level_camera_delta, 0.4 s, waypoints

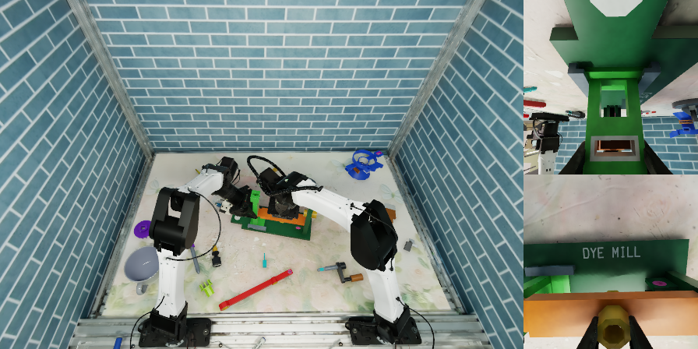R 82 804 482, 5 96 26, 98 0 -19, 26. L -17 817 502, 68 72 -12, 17 -1 98, 46. Camera 903, 1 77 64, 100 -1 0

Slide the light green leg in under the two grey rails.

R498501499499500500486 L515500498500500500496
